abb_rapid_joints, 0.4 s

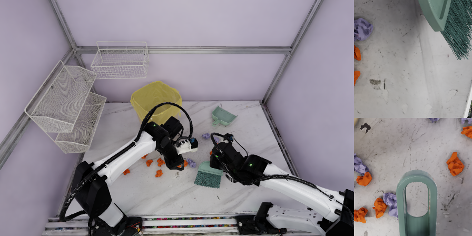R joints 49 64 50 -40 20 55, 238 -116 166, 62 18 -76, -10 -95 -31, 21. L joints -41 91 81 -68 22 29, 206 43 175, -10 -42 -90, -95 -24 22, 40. Camera -128 71 893, 63 -2 -77, -2 -100 1
T_ROB_R: MoveAbsJ [48.8,64.5,49.8,-39.7,20.2,54.6], vmax, fine, tool0;
T_ROB_R: g_MoveTo 21.2;
T_ROB_L: MoveAbsJ [-40.7,90.9,81.1,-67.9,22.0,29.2], vmax, fine, tool0;
T_ROB_L: g_MoveTo 40.5;

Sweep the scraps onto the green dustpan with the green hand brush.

T_ROB_R: MoveAbsJ [63.8,60.6,44.2,-25.5,31.7,61.5], vmax, fine, tool0;
T_ROB_R: g_MoveTo 0.0;
T_ROB_L: MoveAbsJ [-39.8,98.2,98.4,-79.7,31.4,18.6], vmax, fine, tool0;
T_ROB_L: g_MoveTo 39.4;
